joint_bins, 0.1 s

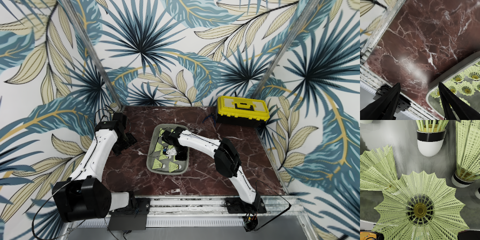R joints 54 133 113 -81 5 -29, 246 20 52, -6 -19 -98, 99 -12 -4, 26. L joints 5 81 70 -72 -6 -39, 261 344 159, 12 11 -99, 70 -72 0, 74. Camera -43 58 798, 62 -2 -78, -1 -100 2

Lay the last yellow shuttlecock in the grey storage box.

128 129 126 131 128 127 34 128 128 128 128 128 128 199
